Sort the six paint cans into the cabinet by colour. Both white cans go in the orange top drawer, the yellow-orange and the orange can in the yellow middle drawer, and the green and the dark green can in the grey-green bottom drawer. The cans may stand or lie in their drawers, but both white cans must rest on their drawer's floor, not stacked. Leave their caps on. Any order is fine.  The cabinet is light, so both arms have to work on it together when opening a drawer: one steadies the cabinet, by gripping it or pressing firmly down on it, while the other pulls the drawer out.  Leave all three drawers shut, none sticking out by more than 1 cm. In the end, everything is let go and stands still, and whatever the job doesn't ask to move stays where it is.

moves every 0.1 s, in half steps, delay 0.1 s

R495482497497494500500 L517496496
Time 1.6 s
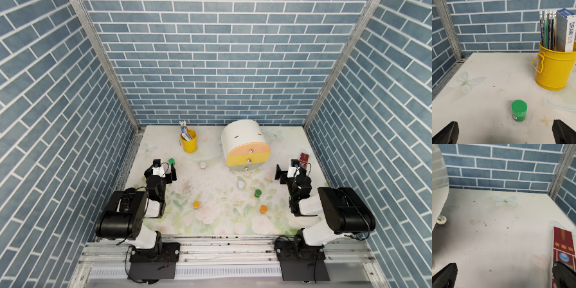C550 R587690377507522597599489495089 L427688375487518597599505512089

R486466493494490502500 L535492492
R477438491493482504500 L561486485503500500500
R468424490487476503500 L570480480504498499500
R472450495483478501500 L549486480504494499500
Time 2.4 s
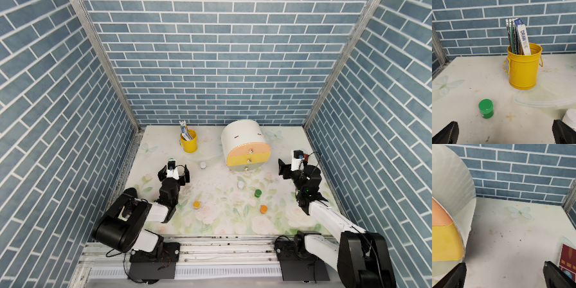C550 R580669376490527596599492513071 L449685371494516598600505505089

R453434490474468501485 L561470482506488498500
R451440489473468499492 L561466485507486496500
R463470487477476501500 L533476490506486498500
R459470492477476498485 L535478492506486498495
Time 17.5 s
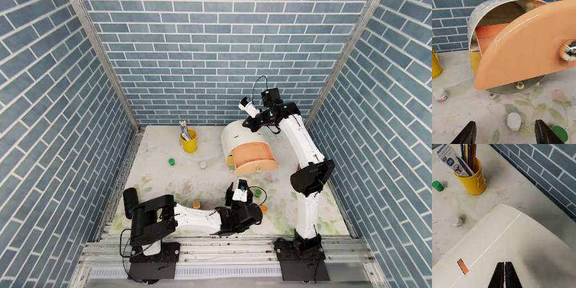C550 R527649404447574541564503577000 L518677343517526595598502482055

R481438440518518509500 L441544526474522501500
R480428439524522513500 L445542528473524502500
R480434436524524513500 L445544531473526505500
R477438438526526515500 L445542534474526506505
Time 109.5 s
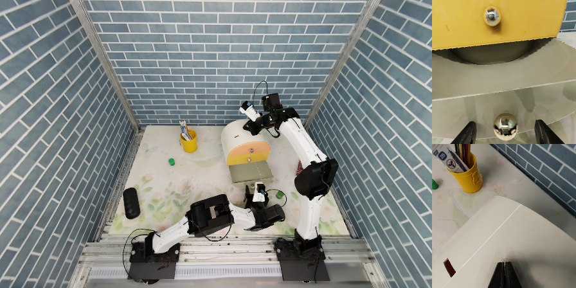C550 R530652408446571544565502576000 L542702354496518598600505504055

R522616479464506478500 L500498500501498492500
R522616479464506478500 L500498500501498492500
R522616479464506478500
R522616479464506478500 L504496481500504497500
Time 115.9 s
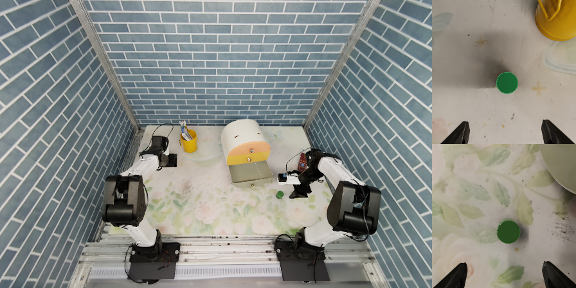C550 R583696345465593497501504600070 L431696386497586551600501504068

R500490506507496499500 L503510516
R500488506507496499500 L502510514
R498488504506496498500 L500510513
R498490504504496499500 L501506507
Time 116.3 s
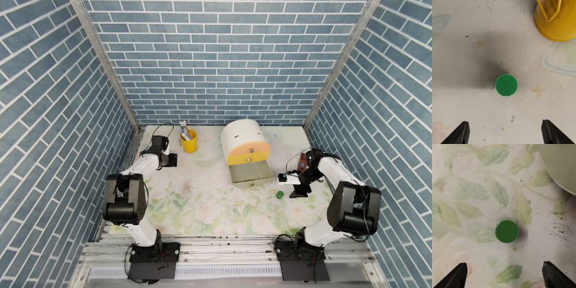C550 R583696345465594498500502600070 L431697387499586551600500502068

R500494503 L502502506
R500496503 L501498504
R500496503
R500496503
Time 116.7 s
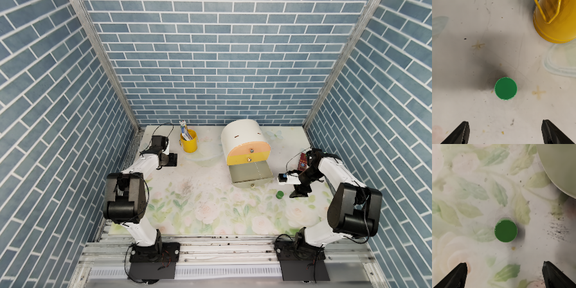C550 R583695345465594499499501600070 L431697388499585552600500501068

hold
hold
hold
hold
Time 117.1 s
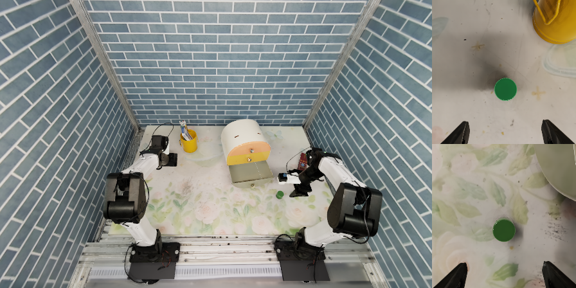C550 R583695346465594499499500600070 L431697388499585552600500501068

hold
hold
hold
R494518502 L500516506
R488534502 L500532513
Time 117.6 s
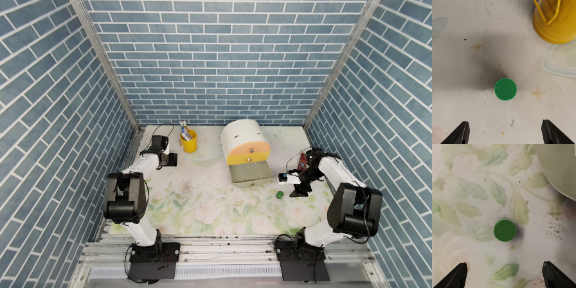C550 R583695345465594499498501600070 L431698388499585552600500501068

R481556503 L499550524
R482570500 L499552530
R484564503 L499542527
R488554507503506500500 L499530527
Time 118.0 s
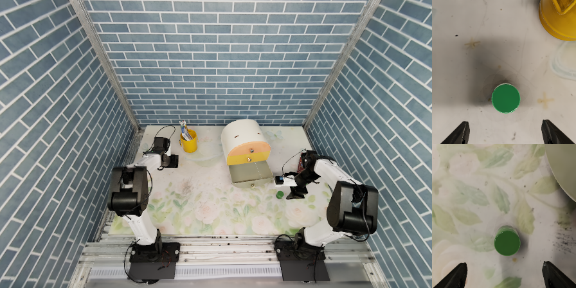C550 R580702345465594497496502600070 L431707391500587549600500501068

R489546509503506500500 L499520527507498499500
R490542506 L499518524506498500500
R491538505 L500516521
R491534502 L498510520
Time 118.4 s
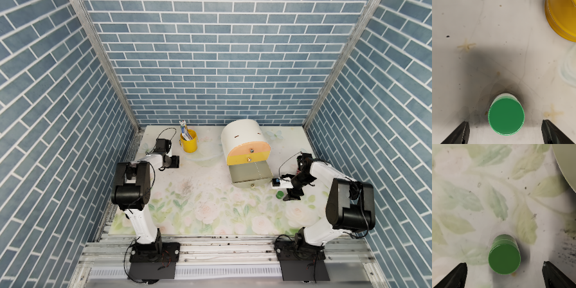C550 R578707346466594498497501600070 L431711393500587550600500501068

R492532499 L500508518
R490530498 L500508518
R490530498 L500510516
R492530496 L500510516
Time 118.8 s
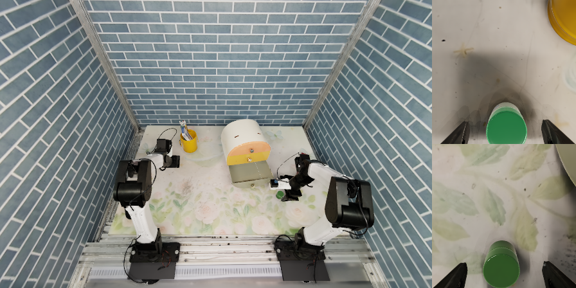C550 R577710346466594499497500600070 L431713396500586551600500501068

R493524495 L501506510
R496520495 L501502507
R496516495 L500498506
R496514493 L501498504
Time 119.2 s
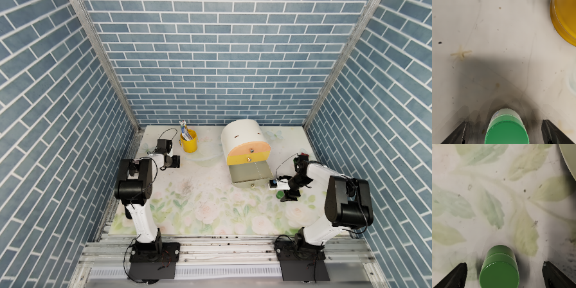C550 R577711347466594500497499600070 L431714396500586551600500501069

R496514493
R495514491
R496512493
R497506497
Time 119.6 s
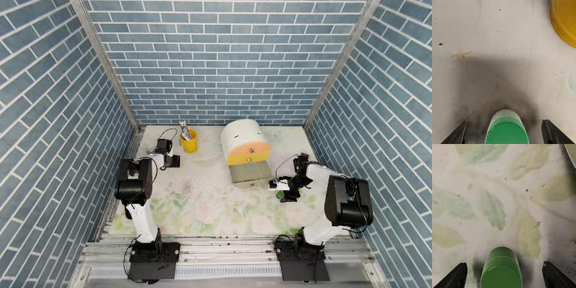C550 R577712346466594499498501600070 L431714397500586551600500501069

hold
hold
R497500500501500502460 L500500500500500500460
R497500500501500502460 L500500500500500500460
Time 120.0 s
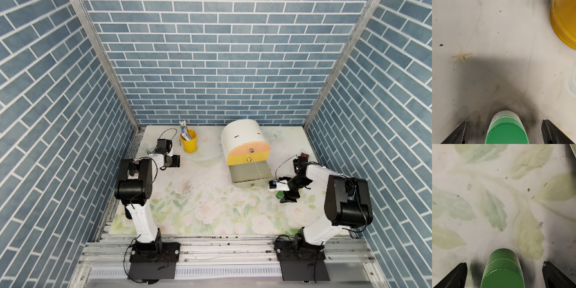C550 R577713346466594499499501600042 L431714397500586552600499502042

R497500500501500502473 L500500500500500500473
R497498500500500500491 L500500500500500500491
R499498498500500500492 L500500500500500500492
R499498498500500500492 L500500500500500500492
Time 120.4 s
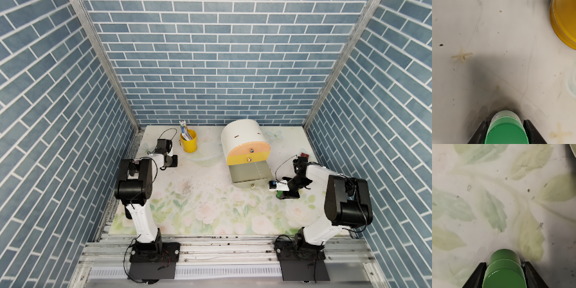C550 R577713346466594499499501600033 L431714397500586552600499502032

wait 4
R500478500500500500486 L502482490
R500458500 L502464480
R505434493501500502490 L517440462500508503490
R510412494507498502490 L532418445498514504490
R517420483510498505490 L548416436498522507490
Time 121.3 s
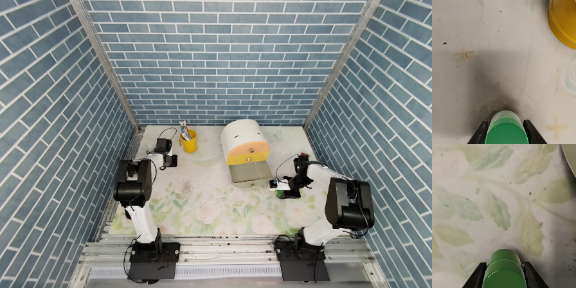C550 R577705345465594501499499600033 L433705394500585553600500500032

R522436471511496507490 L563436429495530510490
R526452462509494508490 L568460422491534511490
R520468470508494506490 L547486432488526510490
R512474480509492508490 L545484436489526512490
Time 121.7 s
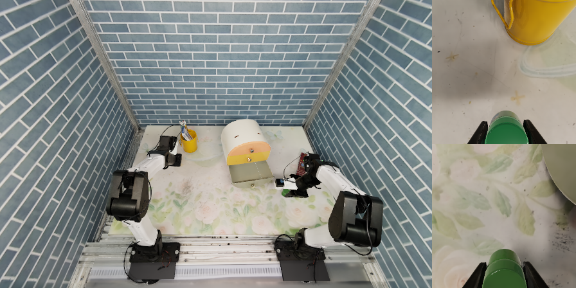C550 R580698341463593506499493600033 L442698388505585553599503486032

R505474488514492507490 L549476437492528512490
R506470495518494506490 L563468432492532512490
R506474498514496504490 L546472443495526510490
R502470514518496503490 L544474444493526511490
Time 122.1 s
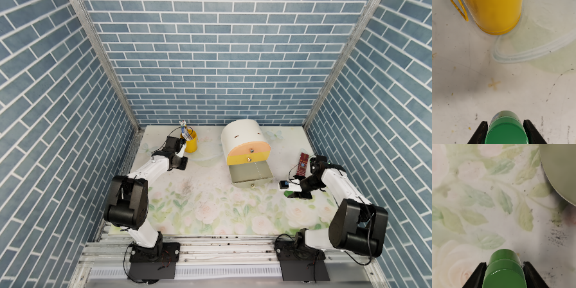C550 R581694340460591512497486599033 L452694381509586550596506473032

R499466530521496503490 L549476443495528512490
R499456545528496502490 L562470440493532514490
R501450557534496500490 L573460441496536514490
R504448564537496497490 L571454448498536513490
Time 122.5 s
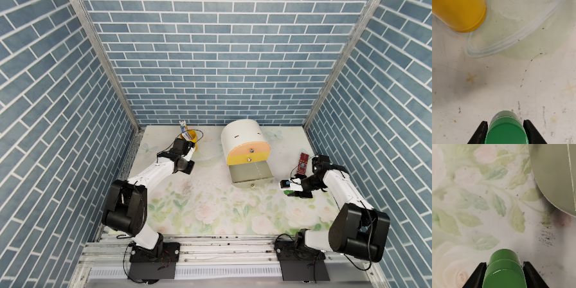C550 R580691343458589518497479598033 L462691375512588546590509458032

R504450564536494496490 L567454452500534513490
R505456559532494494490 L567456452499534514490
R505460553529496494490 L568458453499534514490
R506464547526496494490 L566460457498534513490
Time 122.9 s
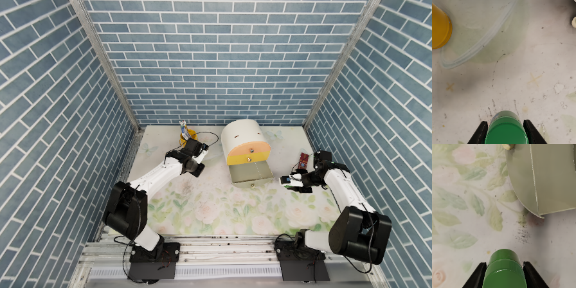C550 R580687349459587527495468594033 L477684369517589543579514441032

R505468537520496496490 L566468460496534514490
R506470532517498496490 L567480462493534516490
R506474526515498496490 L567490462491534518490
R507476523513498497490 L567494465491536518490
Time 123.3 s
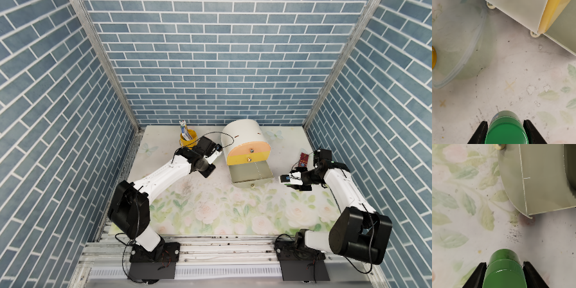C550 R580686351459586529494465594033 L489680366520589541569517429033

R505476522513498497490 L568494469493536519490
R505476522513498497490 L569494473494534518490
R505480519510500497490 L572498476494534518490
R505488512507500499490 L570502478491534518490
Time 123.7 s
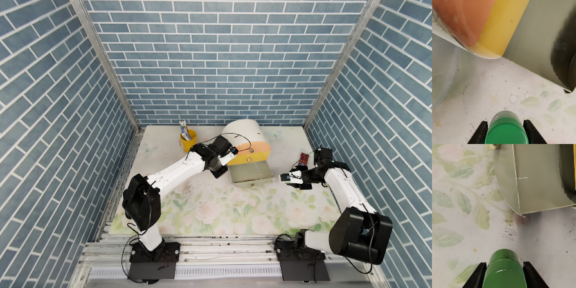C550 R580684353460586532493462592033 L503678364522591536554519418033

R502494506 L560502481493532516490
L561506482491532518490
L564510483491532518490
L551510483492528515490
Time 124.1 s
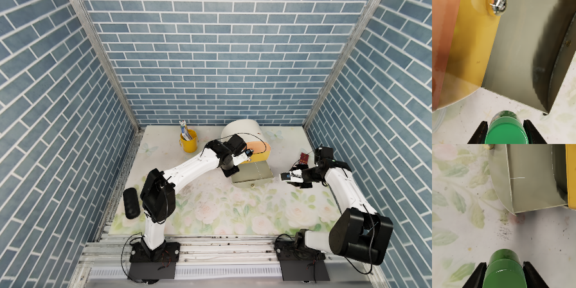C550 R580684353460585534493461592033 L516678365522592532541521411033

L545524485492526515490
L542532488490524516490
L537540497492518512490
L527552498492514509490
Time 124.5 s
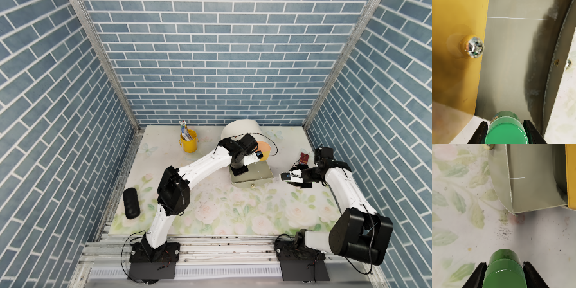C550 R580684353459585534493460592033 L526681367521593529531522407033

L509558495494508508490
L510554502495506504490
L512554505497504503490
L510556505495504504490
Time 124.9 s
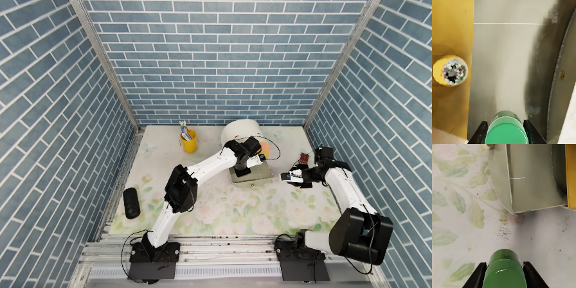C550 R580684353459585534493460592033 L528688368520594528529521407033

L504548499495504504490
L500542497495504504490
L500536497497504503490
L500534497497504503490
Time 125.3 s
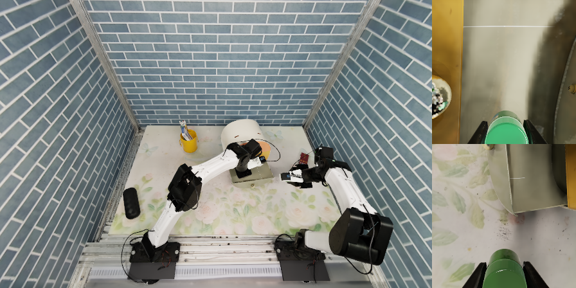C550 R580684353459585534493460592033 L530693369520594528529521407033

L499534496495504504490
L498534494495504504490
L498534494495504504490
L498534494495504504490
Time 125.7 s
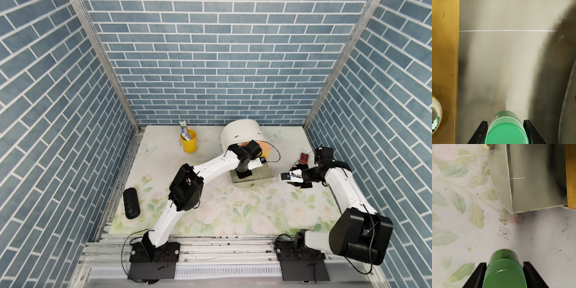C550 R580684353459585534493460592033 L531696370520594528529522407033

L496532493494504505490
L495528491494504505490
L494522490494504505490
L494516490495504504490
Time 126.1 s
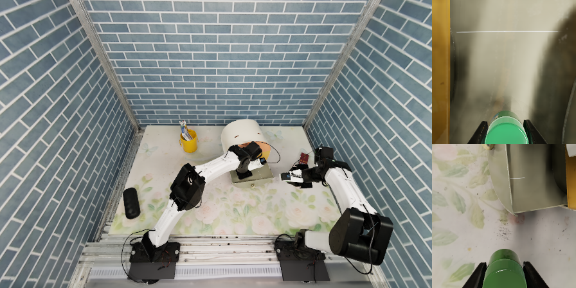C550 R580683353459585534493460592033 L531699370519594527528521407033

L494512490495504504490
L494512490495504504490
L494512490494504502490
L492512491494502502490
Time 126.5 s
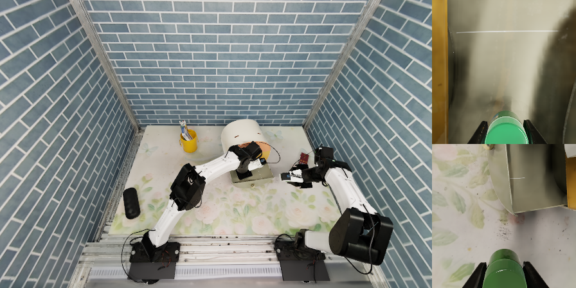C550 R580683353459585534493460592033 L531699370519594527527521406033

L494510492
L495504497
hold
hold
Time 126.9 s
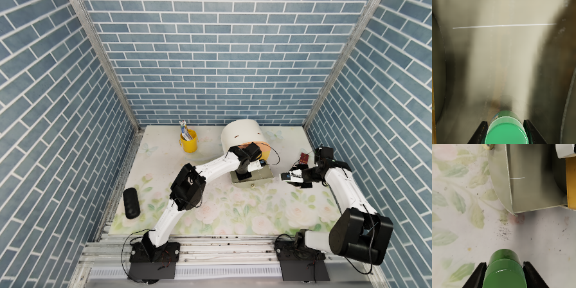C550 R580683353459585534493460592033 L531700369519595525526520406033

hold
hold
hold
hold
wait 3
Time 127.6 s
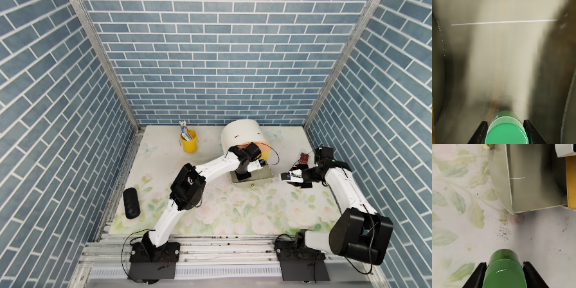C550 R580683353459585534493460592033 L530700369519595525527519406033

hold
L502498499500500500514
L500498500500500500508
L500498500500500500505
hold
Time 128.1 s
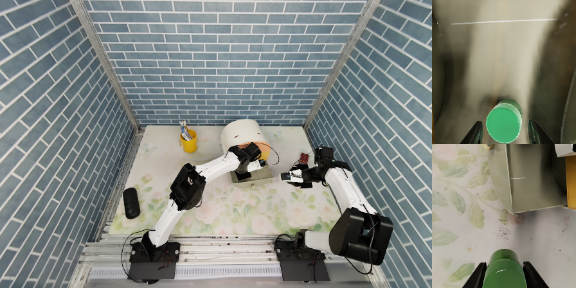C550 R580683353459585534493460592033 L530700369519595525527519406041

hold
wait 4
L499484496
L495470491
L491452486
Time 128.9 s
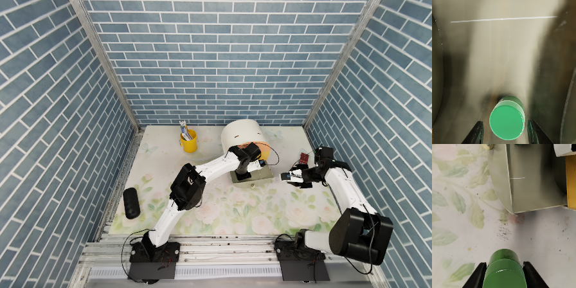C550 R580683353459585534493460592033 L529701368517596523526518405041

L490432482
L489408478506502495500
L491388476508502494500
L491382476509500492500
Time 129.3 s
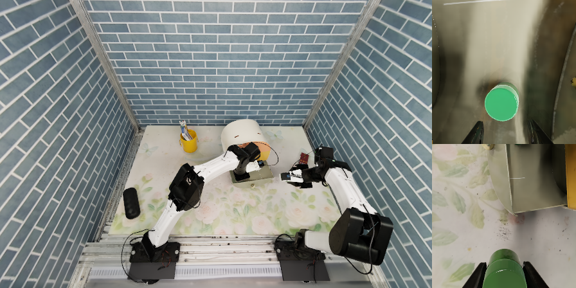C550 R580683353459585534493460592033 L526695366516596522526518405041

L488386479508500494500
L490412472509494492500
L491432468509490489500
L499450462514482486500
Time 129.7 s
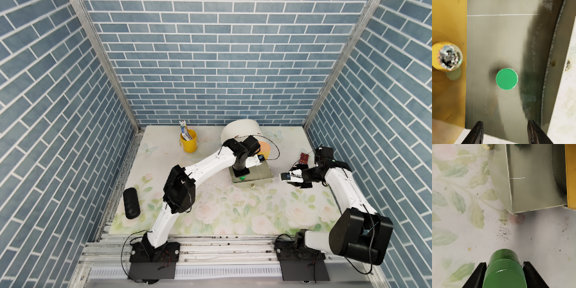C550 R580683353459585534493460592033 L524683363518595525528519406041

L505462462519476482500
L515470469523470475500
L523470475528466471500
L527470482531464466500
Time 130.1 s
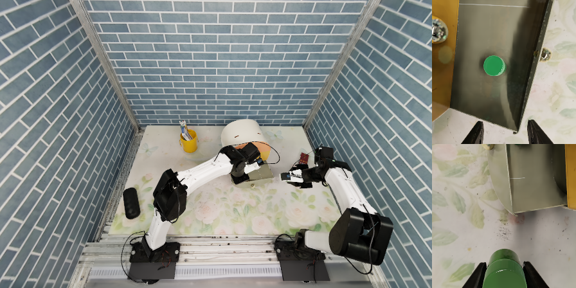C550 R580683353459585534493460592033 L523683355519593531539522410041

L531468487534462463500
L531468487536460462500
L533468490536460459500
L533468490536460459500
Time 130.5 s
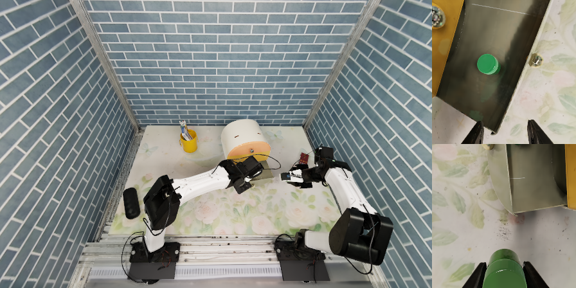C550 R580683353459585534493460592033 L525686349523586546556527422041

L532470491538458458500
L533470493536458456500
L532472491538458455500
L533472493539458454505
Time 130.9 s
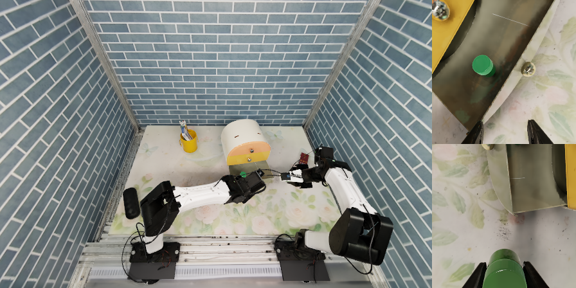C550 R580683353459585534493460592033 L528688345524577559569529433041

L533472493539456454505
L533474493541456452507
L532486494539456454500
L529508494540458458506
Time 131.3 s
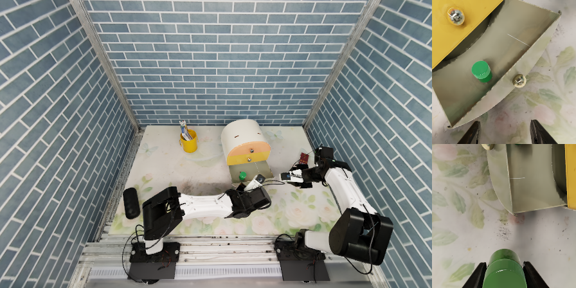C550 R580683353459585534493460592033 L534689341525560576585524452049

L527518495539458459505
L530520495540458458506
L530516495542458457500
R488488505500500494490 L531514497542460457500
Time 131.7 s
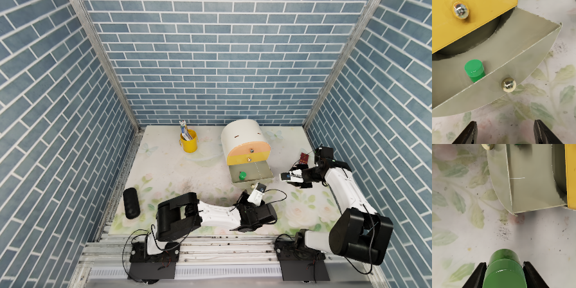C550 R580683353459585534493460592033 L538696339520546586592520468055

R474474509499500490490 L536508499544462455500
R454462520500500484490 L534496503540468458500
R444460524497504481490 L528490505537472461500
R459474519495508481490 L518482503528478468500
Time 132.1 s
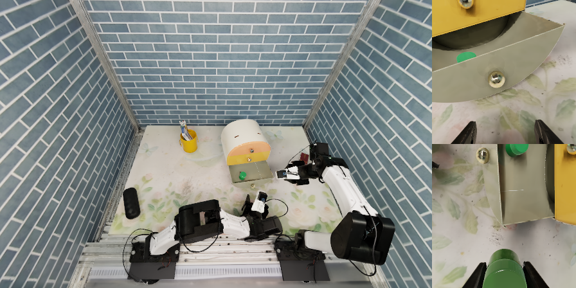C550 R572677356461586534486458590033 L543703339513530595598512483055

R460494524492512481490 L512478508522482473500
R456510532489514481490 L507478512517486480500
R453518534489512481490 L503482513516490484500
R450520540492512481490 L502488509512492490500
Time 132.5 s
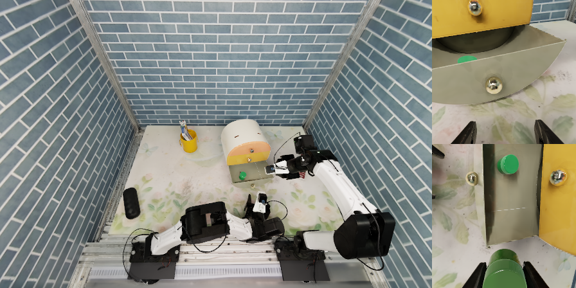C550 R562675360467589531481462590033 L545702341511522597599504488055

R451522547495514481490 L498490504509494492500
R465518542497514484490 L495492504507494496500
R468532543500514487490 L494494502506494498500
R470542541502512487490 L491496502507494499500
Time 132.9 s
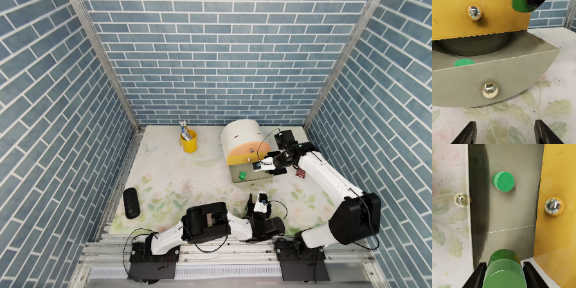C550 R553678365473592528481466592033 L546701341511520597599501488055

R470552539504510489490 L491498502506492500500
R474556538505506493490 L491500502506494500500
R489558533508506494490 L493502501
R495568528507504496490
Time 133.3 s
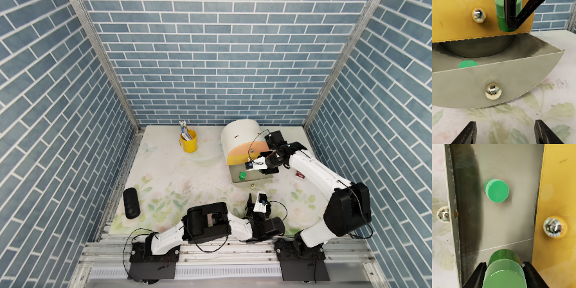C550 R548683368475592530481465592033 L545701341509518598600501491055

R495572525506500495490
R494566524507500496490
R495548522507500496490
R496540519507498496490
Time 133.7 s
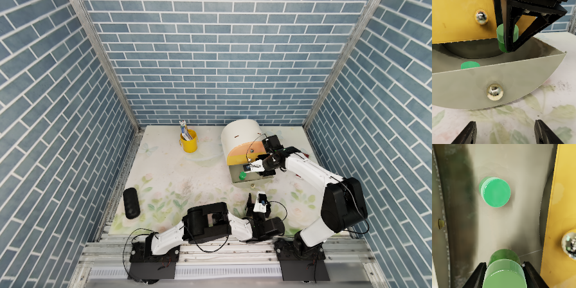C550 R548691370475592531481464591033 L545701342508517598600501491055

R496538517507498496490
R498542513506498495490
R498542507503498495490
R498540507502498493490
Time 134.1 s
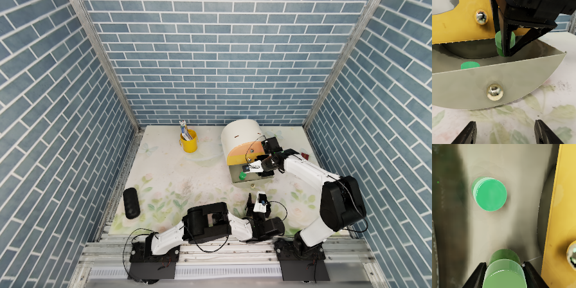C550 R547694372474590534480461590033 L545701342508517598600501491055

R498538507503498495490
R498540507502498493490
R501540504500498494490
R501534504500498494490
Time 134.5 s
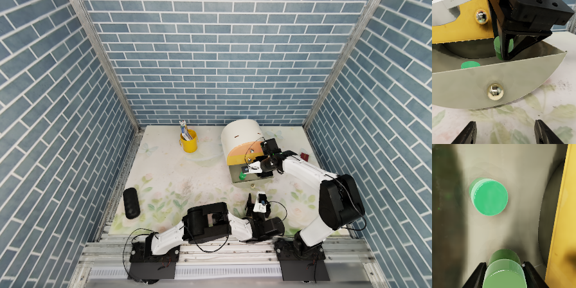C550 R546696373473590534479460589033 L544701342508517598600501491055

R503528500
R503526500
R504526499
R504526499498502494490
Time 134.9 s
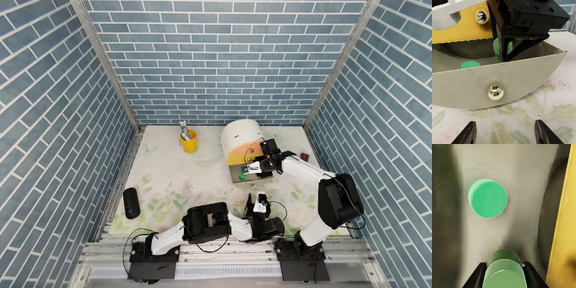C550 R546697373473590535478459589033 L544701342508517598600501491055

R503522497
R503514500
R503504500
hold
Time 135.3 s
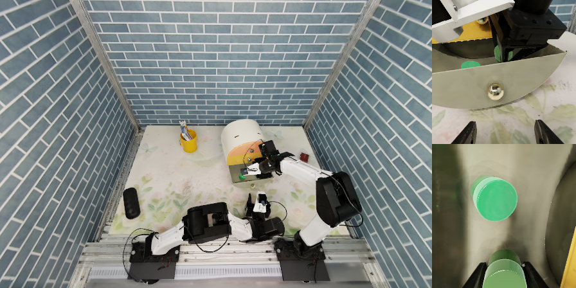C550 R546700373475591534477460589033 L544701342508517598600501491055

hold
hold
hold
hold
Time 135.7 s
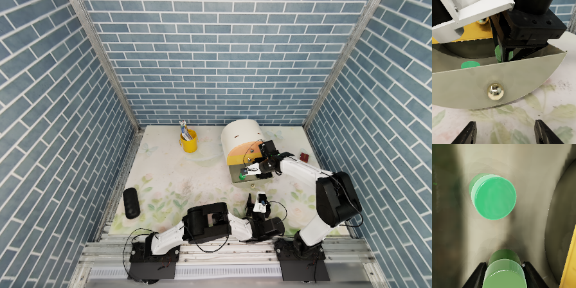C550 R546700373476591535477460589033 L544701342508517598600501491055

R499500498500500500514
R499500498500500500508
R500500500500500500505
hold
